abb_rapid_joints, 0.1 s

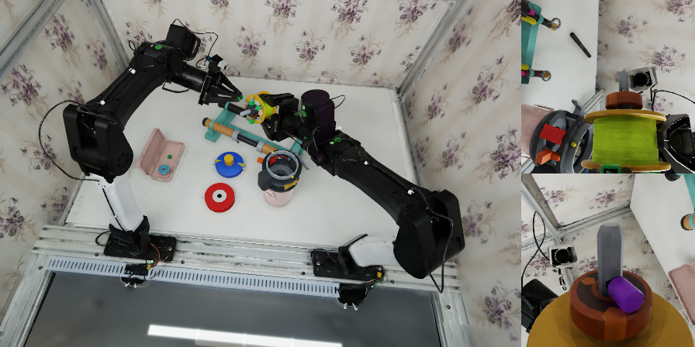R joints 34 77 55 5 -15 104, 331 -21 280, 62 74 -25, -39 1 -92, 60. L joints -14 107 102 -57 65 -37, 363 56 288, -2 -93 -37, 8 -37 93, 10. Camera -188 -47 839, 50 3 -87, 9 -100 2
T_ROB_R: MoveAbsJ [33.6,77.0,55.0,5.4,-15.2,103.5], vmax, fine, tool0;
T_ROB_R: g_MoveTo 59.7;
T_ROB_L: MoveAbsJ [-13.9,106.7,102.4,-56.8,65.2,-36.6], vmax, fine, tool0;
T_ROB_L: g_MoveTo 10.1;

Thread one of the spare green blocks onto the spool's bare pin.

T_ROB_R: g_MoveTo 48.5;
T_ROB_L: MoveAbsJ [-14.4,105.3,102.9,-58.1,66.4,-36.8], vmax, fine, tool0;
T_ROB_L: g_MoveTo 2.9;
